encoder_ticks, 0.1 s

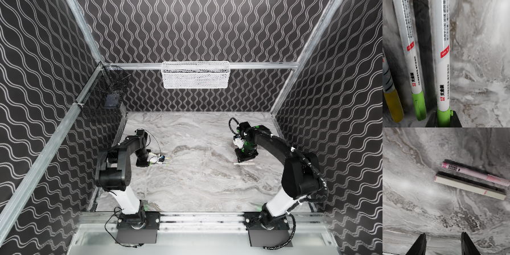R joints 16 95 71 -67 0 -1, 280 -227 107, -2 0 -100, 29 -96 -1, 36. L joints 2 100 58 -48 0 93, 290 319 34, 0 1 -100, -100 1 0, 14. Camera -135 48 899, 63 1 -77, 0 -100 -1
2229,3133,2861,1289,2051,2031,36,2071,3185,2712,1500,2052,3108,14

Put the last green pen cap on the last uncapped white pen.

2229,3133,2861,1289,2051,2031,36,2072,3202,2699,1530,2054,3108,0
